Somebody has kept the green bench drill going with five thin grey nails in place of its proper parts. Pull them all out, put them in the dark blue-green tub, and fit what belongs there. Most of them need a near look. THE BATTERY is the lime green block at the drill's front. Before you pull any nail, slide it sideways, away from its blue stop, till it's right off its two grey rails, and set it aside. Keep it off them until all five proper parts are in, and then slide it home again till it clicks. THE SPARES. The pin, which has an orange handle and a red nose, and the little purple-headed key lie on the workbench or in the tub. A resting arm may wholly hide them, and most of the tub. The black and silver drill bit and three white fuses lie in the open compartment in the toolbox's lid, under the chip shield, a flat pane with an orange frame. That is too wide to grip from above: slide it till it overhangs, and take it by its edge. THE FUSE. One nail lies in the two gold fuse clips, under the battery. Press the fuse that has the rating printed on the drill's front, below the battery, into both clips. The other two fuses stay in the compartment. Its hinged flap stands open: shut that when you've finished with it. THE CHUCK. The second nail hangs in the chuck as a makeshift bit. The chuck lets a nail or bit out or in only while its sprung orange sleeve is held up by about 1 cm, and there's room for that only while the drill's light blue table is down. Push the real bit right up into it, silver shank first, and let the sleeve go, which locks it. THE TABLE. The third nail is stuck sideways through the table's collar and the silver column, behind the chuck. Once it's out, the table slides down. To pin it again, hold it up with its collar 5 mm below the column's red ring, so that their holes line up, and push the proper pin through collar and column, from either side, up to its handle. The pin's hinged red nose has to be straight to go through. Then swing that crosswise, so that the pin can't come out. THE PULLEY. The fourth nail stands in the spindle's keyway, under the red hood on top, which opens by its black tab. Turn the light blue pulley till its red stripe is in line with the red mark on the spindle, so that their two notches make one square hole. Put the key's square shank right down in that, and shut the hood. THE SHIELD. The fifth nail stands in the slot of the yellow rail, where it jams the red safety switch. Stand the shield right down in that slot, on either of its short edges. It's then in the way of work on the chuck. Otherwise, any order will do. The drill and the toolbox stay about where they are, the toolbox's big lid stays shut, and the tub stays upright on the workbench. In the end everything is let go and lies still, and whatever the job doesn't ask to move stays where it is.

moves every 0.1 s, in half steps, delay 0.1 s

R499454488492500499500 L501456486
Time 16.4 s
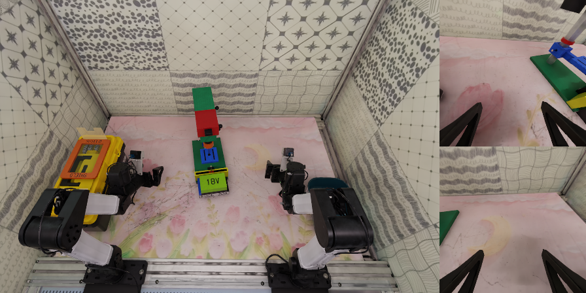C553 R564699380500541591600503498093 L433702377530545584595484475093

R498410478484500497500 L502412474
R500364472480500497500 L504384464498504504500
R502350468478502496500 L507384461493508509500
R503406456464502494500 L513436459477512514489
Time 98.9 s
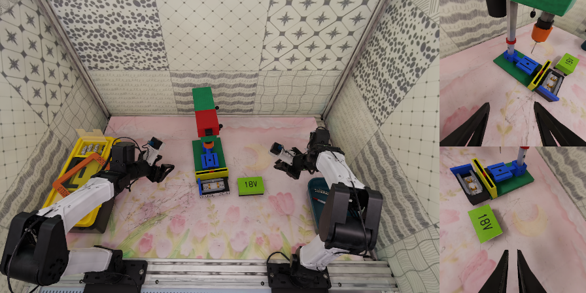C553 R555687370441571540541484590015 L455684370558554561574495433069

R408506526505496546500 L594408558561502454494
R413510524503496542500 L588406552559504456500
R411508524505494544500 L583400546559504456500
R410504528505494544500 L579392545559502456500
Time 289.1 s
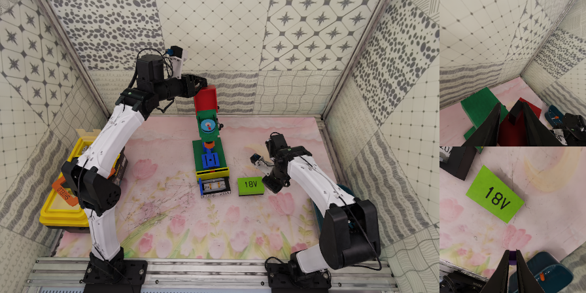C553 R550689351500597524574484566013 L489618410572526564569461438035

R404370569561520546490 L502500496
R426388559551514539490 L502500496
R428382559553514538490 L502500496
R424374559557516538490 L502502496
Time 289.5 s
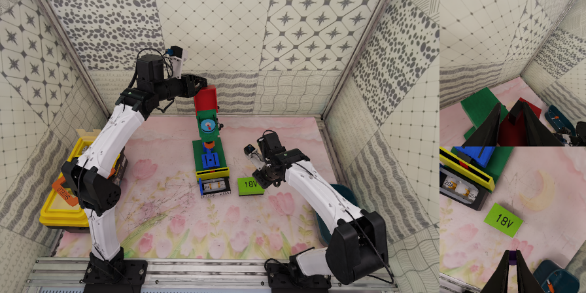C553 R541682355492592539580483557013 L489618410572526564569461438035

R433384553550512535490 L502502496
R430372555555512538490 L502500496
R430364559557516540490 L504500496
R439374552553512536490 L502500496
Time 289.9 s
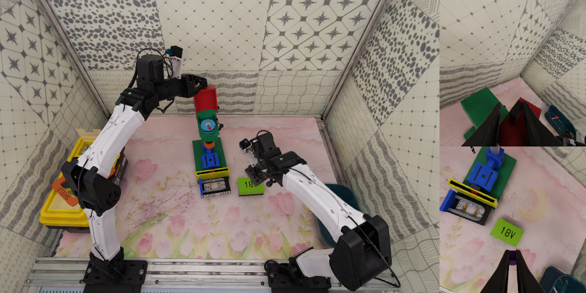C553 R534677358489585552585481549013 L489618410572526564569461438035

R429362551555512540490 L502500496
R430352555559514542490 L502502496
R439362548553512538490 L502502496
R433352549557512542490 L504500496
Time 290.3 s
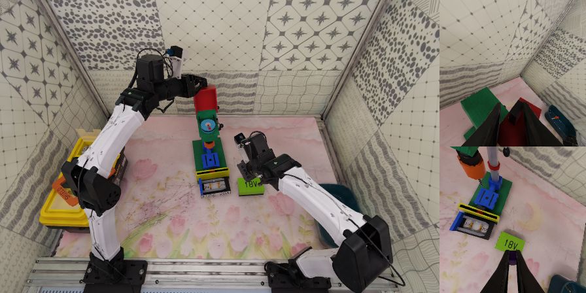C553 R526671362487576564588480543013 L489618410572526564569461438035

R451366541549510537490 L502500496
R439356542553510540490 L502500496
R450368535547508537490 L502502496
R441354540553510540490 L502502496
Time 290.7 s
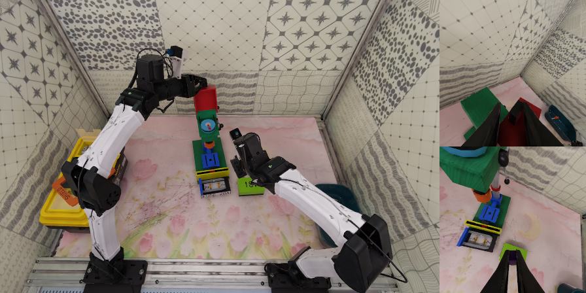C553 R520665365486567573591480536013 L489618410572526564569461438035

R433346545557512544490 L502502496
R441358540549510541490 L502502496
R437352542551510545490 L504502496
R437346542555514546490 L504502496
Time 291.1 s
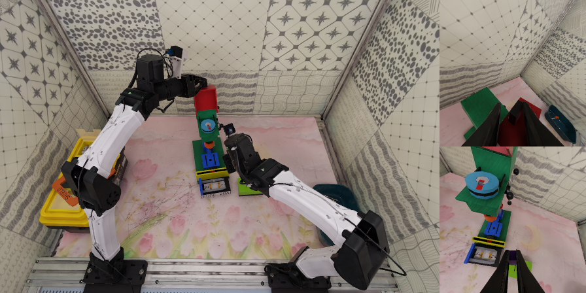C553 R514658368486555583594481528013 L489618410572526564569461438035

R444358534549510543490 L502502496
R440352532551510545490 L502502496
R440344536553512546490 L502502496
R450352532547508543490 L502500496
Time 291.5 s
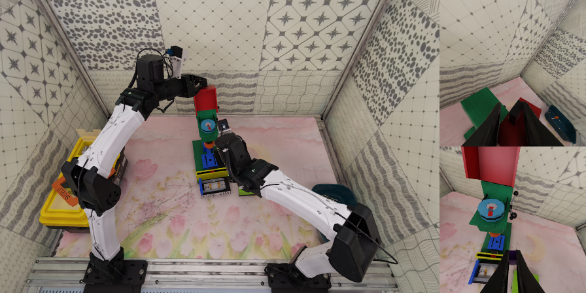C553 R506651373488541590597484520013 L489618410572526564569461438035

R446358534545506541490 L502500496
R450362537541506539490 L504502496
R445368550537504538490 L504502496
R445382552532500534490 L502500496
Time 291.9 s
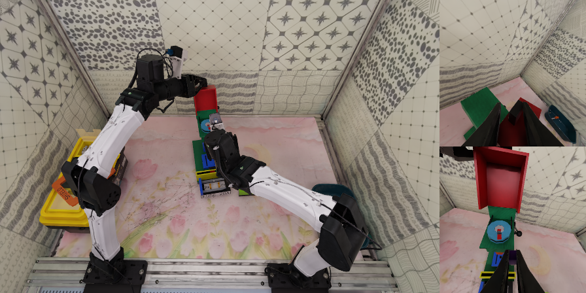C553 R499645379490530595598488515013 L489618410572526564569461438035

R463392539526498530490 L502502496
R474408532524498528490 L504502496
R480416525524496526490 L504502496
R482416523524496526490 L502502496
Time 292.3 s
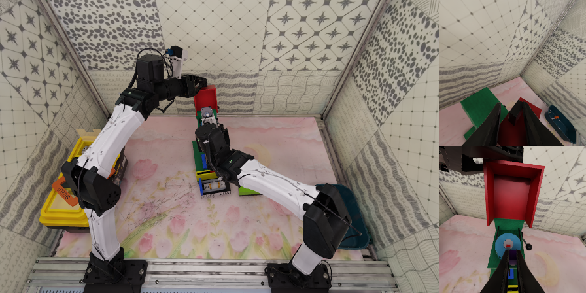C553 R494645383490528595599490514013 L489618410572526564569461438035

R484424525522496527490 L502502496
R484430527522496527490 L502500496
R482436529522494527490 L502502496
R482438529522494527490 L502500496
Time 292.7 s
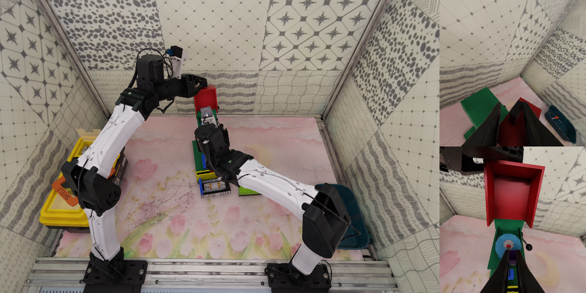C553 R494645383490528596599489513013 L489618410572526564569461438035

R482444529522494527490 L502500496
R480448527522494527490 L502500496
R478454528522492527490 L502500496
R476456526520488527490 L502502496
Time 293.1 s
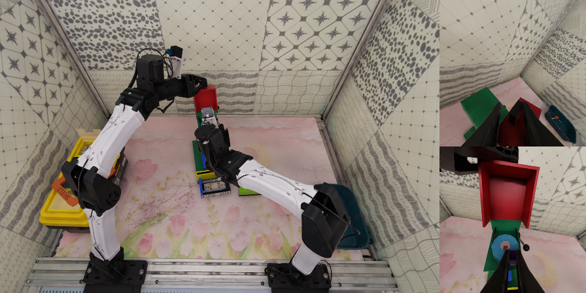C553 R497645384495526597599488508013 L489618410572526564569461438035

R467454520518484527490 L502500496
R459454509514480525490 L504500496
R458454501513480521490 L502502496
R456454499511478521490 L502500496
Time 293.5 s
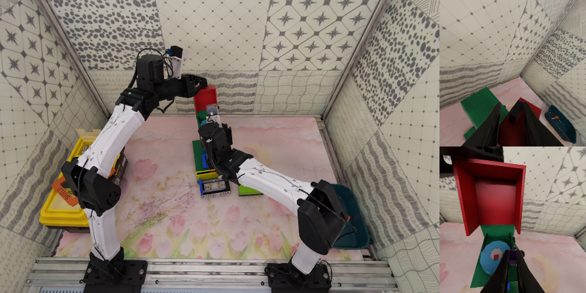C553 R499645388498523597599491505013 L489618410572526564569461438035

R456454499511478521490 L504502496
R458454499511478519490 L504500496
R458454497511480519490 L504502496
R458456497511480519490 L502502496
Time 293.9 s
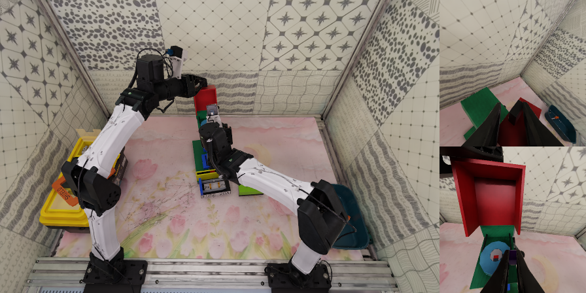C553 R499645388497523597599491505013 L489618410572526564569461438035

R458456497511480519490 L502500496
R460456497511480517490 L502500496
R460456495511480517490 L504500496
R459456493511480517490 L502500496
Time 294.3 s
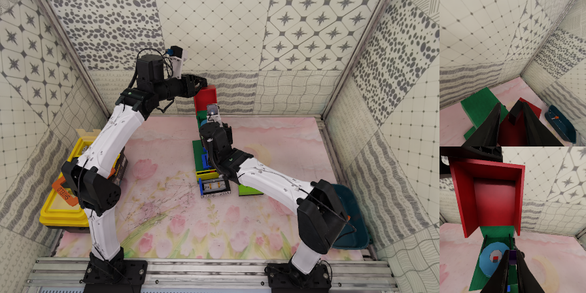C553 R499645388497523597600492505013 L489618410572526564569461438035

R459456493511482517490 L504502496
R459456493511482517490 L504502496
R459456493511482517490 L502502496
R459456493511482517490 L502500496
R500500500500500500490 L504502496
L502500496
L502500496
L502502496
L502502496
R500500500 L502502496
L504502496
L504502496
L504500496
L502502496
L502500496
L502500496
L504502496
L504502496
L502502496
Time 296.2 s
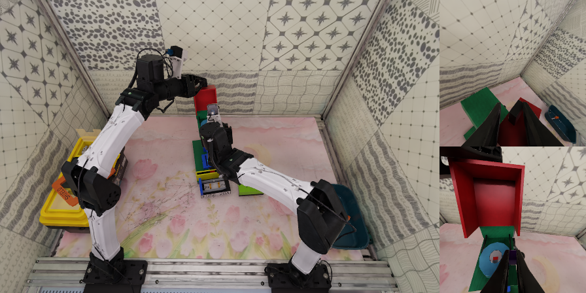C553 R499645389497522597600492505013 L489618410572526564569461438035

L502500496
L502502496
L504502496
L502502496
L502500496
L504502496
R504492498 L504500496
R510486497 L502500496
R508472497502494506490 L504502496
R508458497505488510490 L502500496
R508446495509486513490 L502500496
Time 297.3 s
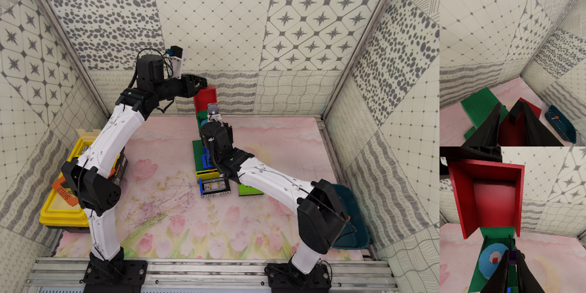C553 R499645389494523597599493508013 L489618410572526564569461438035

R505432492511484515490 L504502496
R505434492511490513490 L502500496
R505434492513494513490 L502502496
R507438489513498511490 L504502496
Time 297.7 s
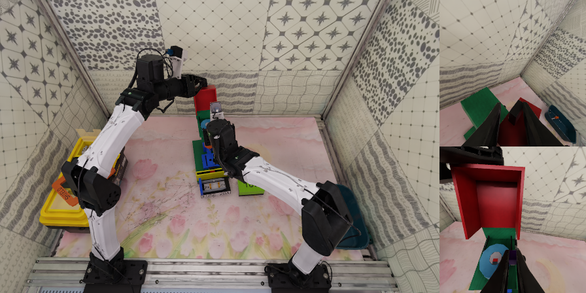C553 R499645390487524596599495514013 L489618410572526564569461438035

R507440489513498511490 L504500496
R501442490513500511490 L502502496
R495444488513500511490 L504502496
R489452491511500511490 L502502496
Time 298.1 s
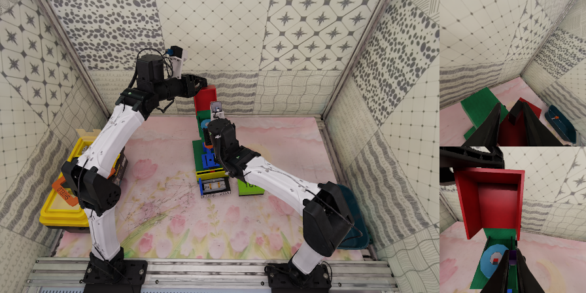C553 R499643389486523596599496515013 L489618410572526564569461438035

R485458493511500509490 L502502496
R481460493511500509490 L502502496
R479462493511500509490 L504500496
R479462493511500509490 L504500496
R482460495511500509490 L502500496
R482462495511500509490 L502502496
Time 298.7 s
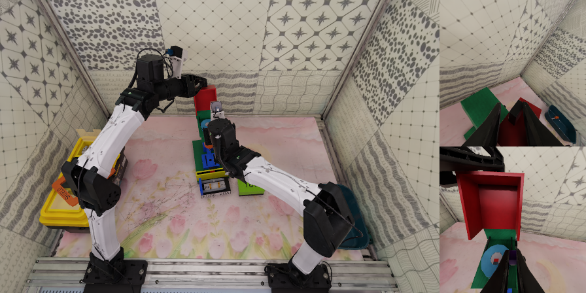C553 R499643389486523596599496515013 L489618410572526564569461438035

R482462495511500509490 L502500496
R482462495511500509490 L504500496
R482464497509498509490 L502500496
R506492506 L504500496
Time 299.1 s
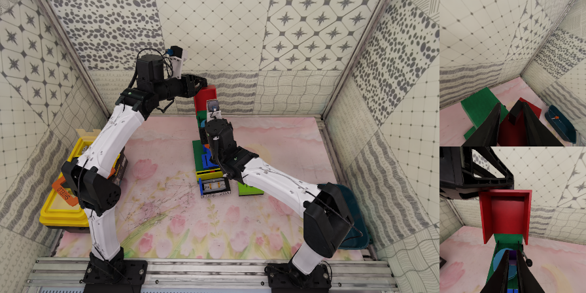C553 R489634385476513596597503524013 L489618410572526564569461439035

R544532521491516491490 L504500496
R552546525489520487490 L504500496
R539546515489516487490 L504500496
R522544504489510487490 L504500496
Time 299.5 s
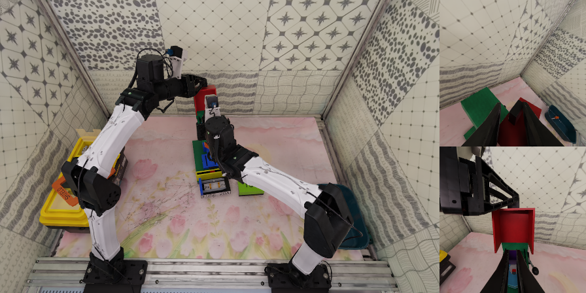C553 R494633388481512597598504519013 L489618410572526564569461439035

R510540499489504489490 L504500496
R506530500491502493490 L502500496
R502518500496502496490 L504500496
R500508500 L504500496
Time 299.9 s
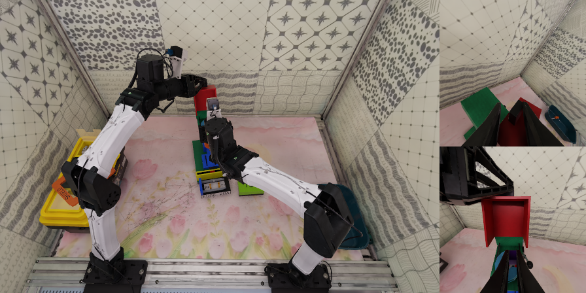C553 R495638388483517597599500517013 L489618410572526564569461439035

L504500496
L502500496
L504500496
L504500496
R498496500 L504500496
L504502496
L504500496
L504500496
L504500496
L504500496
R506500506500500500490 L504500496
R517502513500504500490 L504500496
R517508513 L504502496
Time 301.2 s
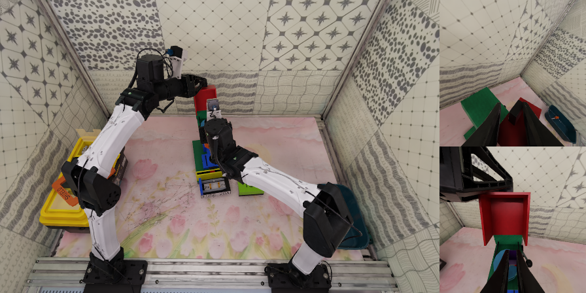C553 R496639388485518597599500516013 L489618410572526564569461439035

R511512509498502498490 L504502496
R502516504 L504500496
R500516502498500496490 L504500496
R500524502496498494490 L504500496
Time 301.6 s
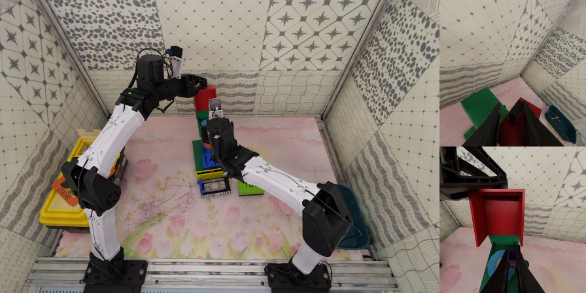C553 R497640389486519597599499514013 L489618410572526564569461439035

R500530502493498492490 L504500496
R500526502494498494490 L504500496
R500520502496498494490 L504500496
R496516494496496494490 L504500496
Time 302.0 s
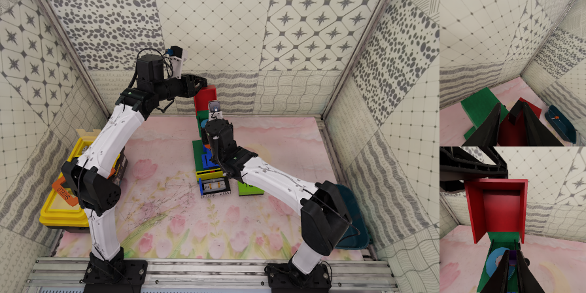C553 R497642389486520597599498514013 L489618410572526564569461439035

R493516488496496494490 L504500496
R491516485496494494490 L504500496
R493516482496494494490 L504500496
R493516480496494494490 L504500496
R490516477494492494490 L504500496
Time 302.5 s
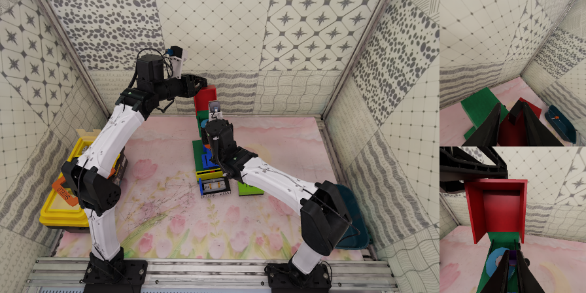C553 R497642389487519597599499514013 L489618410572526564569461439035

R486516475494492494490 L504500496
R484516473493490492490 L504502496
R482516471493490492490 L504500496
R480516471493490492490 L502500496
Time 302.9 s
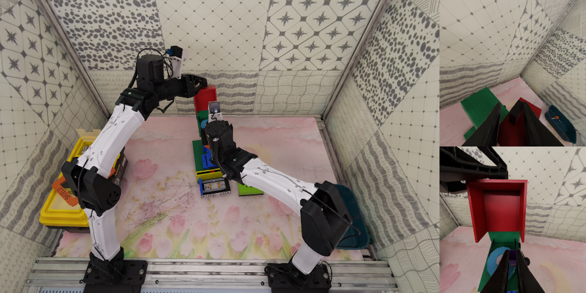C553 R497642389487519597599499514013 L489618410572526564569461439035

R476516474493488492490 L504500496
R476516476493488492490 L504500496
R480516477493490492490 L504502496
R483516479493490492490 L504500496
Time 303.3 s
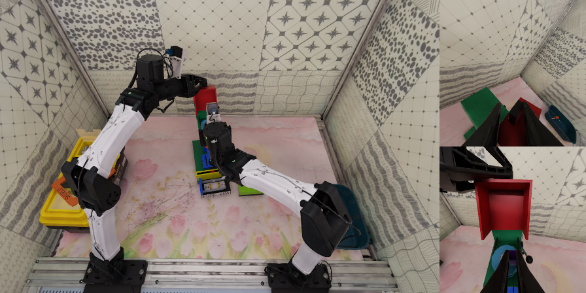C553 R495642387485519597599499515013 L489618410572526564569461439035

R487516481494490494490 L504500496
R489516483494492494490 L504500496
R489516485493492492490 L504500496
R489516485493492492490 L504500496
R489516485493492492490 L504500496
R491516487494492494490 L504500496
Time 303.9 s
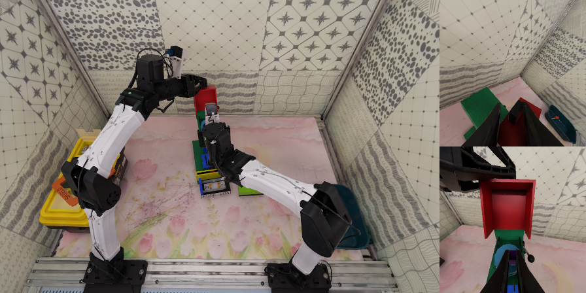C553 R494642386484519597599498516013 L489618410572526564569461439035

R493516490494494494490 L504500496
R496514494494496494490 L504500496
R498514496496498494490 L504500496
R498514498496498496490 L504500496
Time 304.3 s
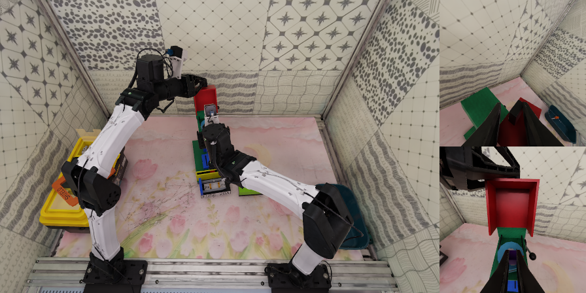C553 R493642385482520596598498518013 L489618410572526564569461439035

R498514498496498496490 L504500496
R498514498 L504500496
R498512500 L504500496
R498510500 L504500496
R498510500 L504500496
R500510500 L504500496
R500510500 L504500496
R500510500 L504500496
R500510500 L504500496
R500508500 L504500496
R500508500 L504500496
R500508500 L504500496
R500508500 L504500496
R500516500496500496490 L504500496
R500524500494500494490 L504500496
R500524500493500492490 L504500496
R500524500493500492490 L504500496
R500524500494500494490 L504500496
R498524498494500494490 L504500496
R494524498494500494490 L504500496
R490524497493498492490 L504500496
R488524497494498494490 L504500496
R484524497494498494490 L504500496
R480524499494498494490 L504500496
R478524500494496494490 L504500496
